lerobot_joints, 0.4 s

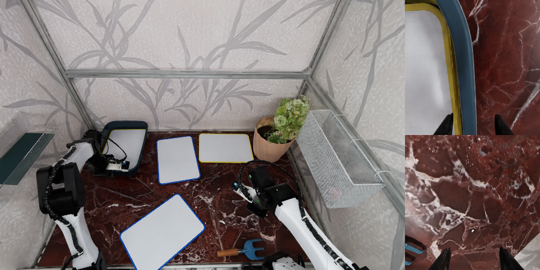R joints 17 61 50 -59 10 -41, 224 -270 137, 36 -8 -93, 76 -55 35, 49. L joints 12 119 92 -56 9 103, 418 368 56, 15 -12 -98, -99 2 -15, 37. Camera -121 -34 888, 69 -3 -73, -2 -100 2
{"right_j1.pos": 16.6, "right_j2.pos": 61.4, "right_j3.pos": 49.8, "right_j4.pos": -59.4, "right_j5.pos": 10.4, "right_j6.pos": -41.4, "right_grip.pos": 54, "left_j1.pos": 12.4, "left_j2.pos": 118.6, "left_j3.pos": 91.9, "left_j4.pos": -56.1, "left_j5.pos": 8.6, "left_j6.pos": 103.0, "left_grip.pos": 40}

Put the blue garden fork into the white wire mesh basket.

{"right_j1.pos": 37.0, "right_j2.pos": 65.0, "right_j3.pos": 50.4, "right_j4.pos": -70.1, "right_j5.pos": 13.8, "right_j6.pos": -30.0, "right_grip.pos": 55, "left_j1.pos": 13.2, "left_j2.pos": 112.5, "left_j3.pos": 96.4, "left_j4.pos": -65.4, "left_j5.pos": 7.8, "left_j6.pos": 103.2, "left_grip.pos": 42}
